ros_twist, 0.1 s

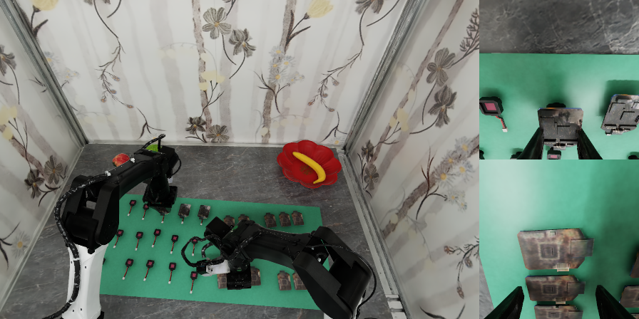R 198 -58 24, 0 -1 -100, 99 11 0, 70. L 408 206 38, -3 1 -100, -1 -100 -1, 33. Camera -99 -41 874, 67 -1 -74, 3 -100 4

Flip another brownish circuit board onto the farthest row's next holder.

right_twist: {linear: {x: 0.000, y: 0.000, z: 0.000}, angular: {x: 0.00, y: 0.00, z: 0.00}}
right_gripper: {position: 0.069}
left_twist: {linear: {x: -0.002, y: 0.001, z: -0.014}, angular: {x: 0.00, y: 0.00, z: 0.00}}
left_gripper: {position: 0.022}
